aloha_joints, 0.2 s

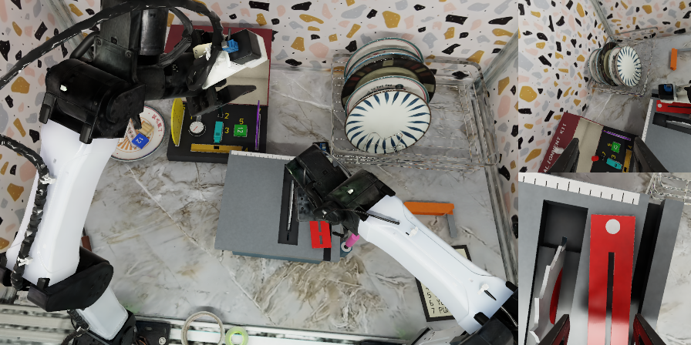R joints 44 94 81 -60 11 35, 284 -83 154, 36 5 -93, 13 -99 0, 55. L joints -23 104 138 -68 28 46, 369 72 443, 52 -71 -48, -84 -32 -44, 47. Camera -7 22 887, 43 2 -90, 8 -100 1
[-0.393, 1.816, 2.414, -1.183, 0.482, 0.804, 0.51, 0.761, 1.646, 1.407, -1.042, 0.198, 0.604, 0.59]

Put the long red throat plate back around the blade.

[-0.393, 1.816, 2.414, -1.183, 0.482, 0.804, 0.51, 0.745, 1.653, 1.372, -1.024, 0.186, 0.601, 0.60]
